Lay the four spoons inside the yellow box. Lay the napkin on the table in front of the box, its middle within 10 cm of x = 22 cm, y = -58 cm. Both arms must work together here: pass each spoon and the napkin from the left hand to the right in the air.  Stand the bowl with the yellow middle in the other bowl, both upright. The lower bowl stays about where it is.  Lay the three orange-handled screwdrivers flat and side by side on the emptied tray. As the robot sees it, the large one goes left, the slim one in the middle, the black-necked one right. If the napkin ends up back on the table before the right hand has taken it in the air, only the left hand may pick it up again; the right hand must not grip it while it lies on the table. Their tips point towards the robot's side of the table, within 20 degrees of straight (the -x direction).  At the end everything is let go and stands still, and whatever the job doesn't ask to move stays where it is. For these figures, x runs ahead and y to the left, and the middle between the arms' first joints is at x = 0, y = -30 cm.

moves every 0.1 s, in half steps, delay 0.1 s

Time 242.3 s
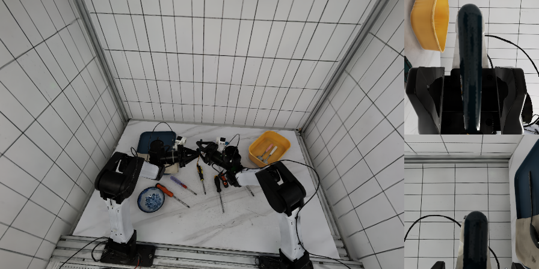C548 R497675389420502560500600497050 L500673376599501515500400503006

L500498504
R500502500500500500460 L498498504
R500502500500500500460 L498498502
R500502500500500500470 L498498502
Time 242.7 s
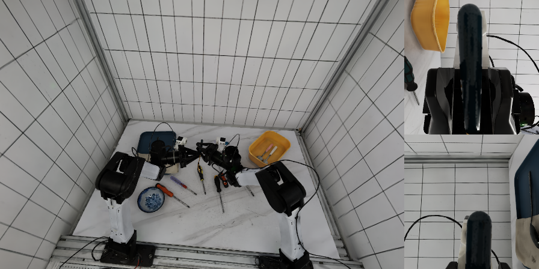C548 R497675389420502560500600497021 L501674376599501516501400503006

R500500500500500500488
R500500500500500500489
R500500500500500500489
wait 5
L500498502500498500525
L500498502500498500525
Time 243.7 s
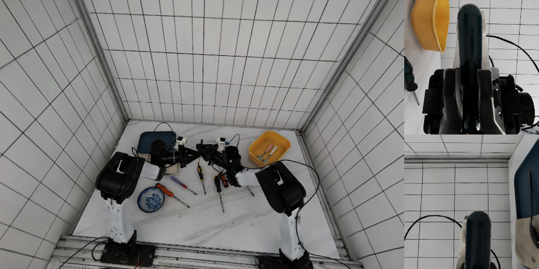C548 R497675389420502560500600497012 L501674377599501516501400503008

L500498500500500500518
hold
L500498496
hold
R512498503498502496490 L490498497
R525500506495502490490 L478498496
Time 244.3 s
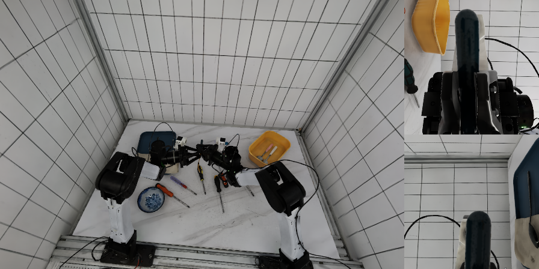C548 R497675389420502560501600497012 L501674377599501517501400503029

R549502512490506481490 L459502495501500510500
R572496516488510475490 L442504501502500520500
R590484516489514469490 L432504508503500534500
R594480514489514467490 L435506510504502544500
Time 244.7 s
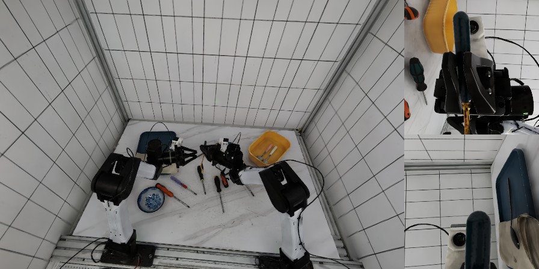C548 R503679392423514562510599490012 L495675378598507519506400504029

R591492508485512465490 L439516511501504552500
R591508508481512462490 L436532506495504557500
R591508510481512462490 L432548498489502559500
R591496512483512461490 L427550492489500561500
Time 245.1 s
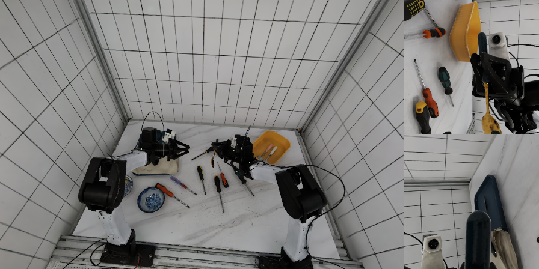C548 R517680395431531566526595481012 L486674384594528522528404499029

R591486512487512463490 L425548490489500561500
R594484514487514463490 L427550492489500561500
R595486512487514461490 L425550496487500561500
R597488512485516461490 L424552501487498561500
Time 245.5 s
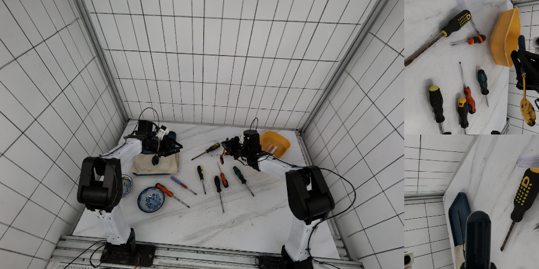C548 R531681398442548566540587472012 L476677387582553524554416499029

R599488509484516459490 L422550501487498561500
R601488509484516459490 L420546501487498561500
R601494507482516459490 L418540503489498559500
R603502505480516460490 L416538505489496559500
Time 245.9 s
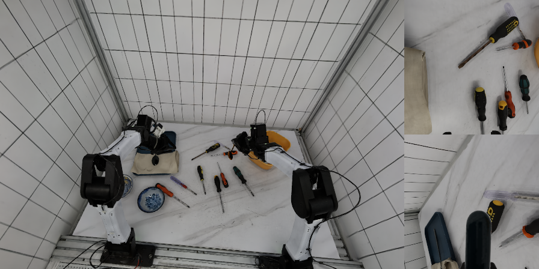C548 R545680402457562566553576463012 L466682390563574524576435501029

R603514505478516460490 L414538505489496559500
R603526505474516458490 L414536507489496561500
R605534503472516458490 L414534507491496561500
R604530501472516458490 L414532507491494561500
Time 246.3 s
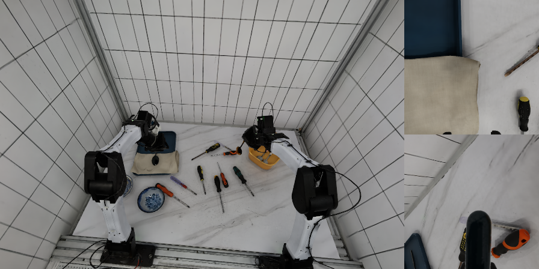C548 R559679406474572564562564455012 L455686394539589525591459504029

R606524501474518458490 L418530505491496559500
R606520501474518458490 L420528507491496559500
R606520499474518458490 L432524504490496549500
R606520497474518458490 L446518501492498541500
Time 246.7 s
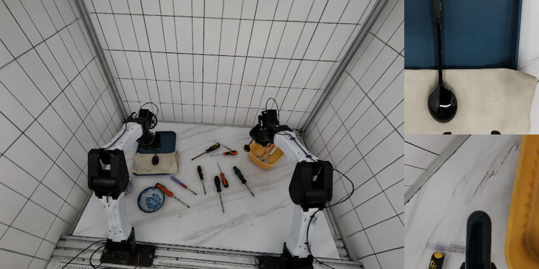C548 R573681410492581559569547445012 L443690397513596526599485507029

R606520495474518458490 L467512495492500527500
R600518493474518460490 L481506492491502517500
R581514489479514468490 L491502489493502511500
R571512486479512472490 L497504488493502507500
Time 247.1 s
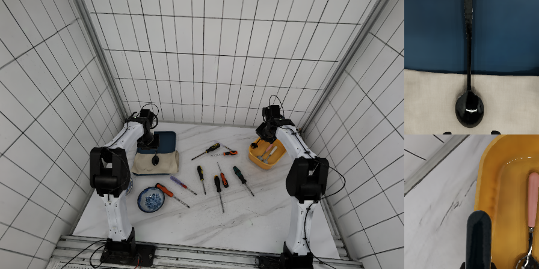C548 R586683413511585552571530437012 L438691398501597525600497508029

R561510485482512475490 L499504488492502505500
R557508489484512477490 L501504488492502505500
R551508488486510479490 L501504490492502503500
R547508486486510483490 L499504494
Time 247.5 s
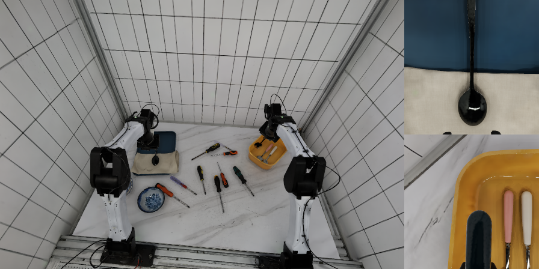C548 R593684414521586547572519433012 L438691397499597524600499508029

R537506487489508487490 L500502496
R535504487489508487490
R535504487489508487490
R535504489491508487490
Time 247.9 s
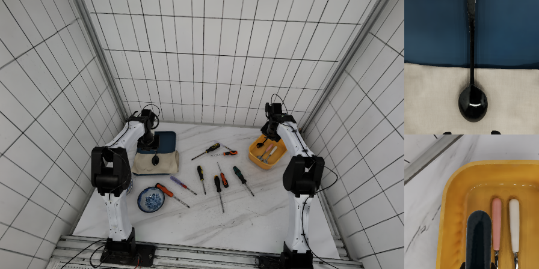C548 R596684414526586544572514432012 L438691396499598522600500507029

R537506487491510487490
R533504485491508489490
R527502488491508491490
R521502486493506493490
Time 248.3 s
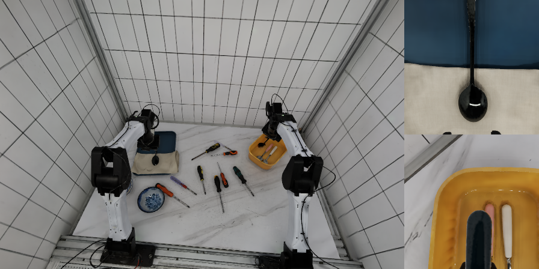C548 R599684415529586543571510430012 L438691396499598522600500507029

R519502486494506495490
R517504484494506495490
R517504484494506495490
R515504487496506496490
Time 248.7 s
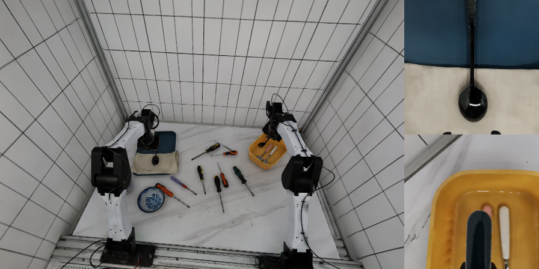C548 R600684414530586542571509430012 L438691396499598522600500507029

R511502491
R505502494
R502502496
hold
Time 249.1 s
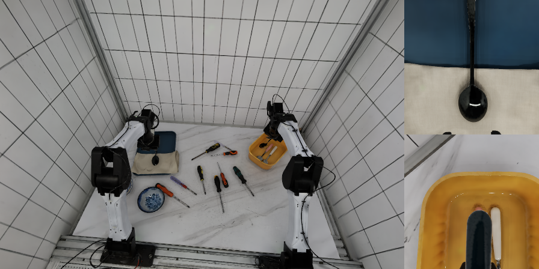C548 R602684413533586540570506429012 L438691396499598522600500507029

hold
hold
hold
hold
R498496500
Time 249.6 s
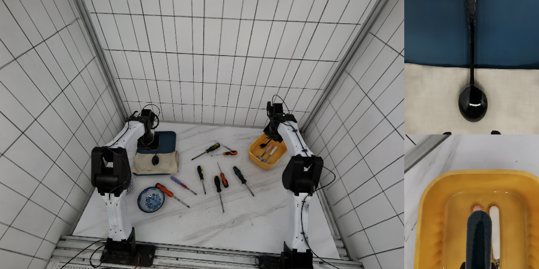C548 R602685413533586539569506428012 L438691396499598522600500507029

R498496500
R498496502
R498494502
R498492502
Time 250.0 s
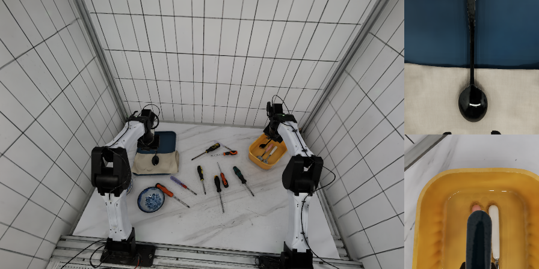C548 R602686413533586538569506428012 L438691396499598522600500507029

R498494502
R498492502
R500494502
R500494502
R500494502
R498494502
R502508504 L499510512
R506522505 L498522526
R511542507 L498538544
R515554509 L497550554
R515560511 L495554561
